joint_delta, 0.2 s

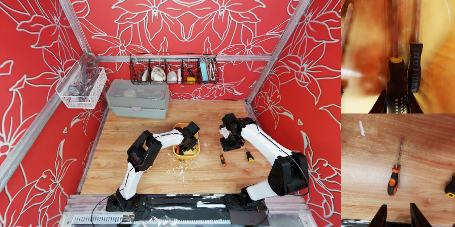R joints 16 85 67 -70 1 3, 250 -246 116, 4 -2 -100, 20 -98 3, 30. L joints -47 119 83 -29 3 -80, 321 -54 26, 23 -33 -92, 48 -78 40, 27. Camera -142 77 892, 65 0 -76, -1 -100 0

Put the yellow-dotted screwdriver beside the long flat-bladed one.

R500500500500500500501 L500496502495500500473
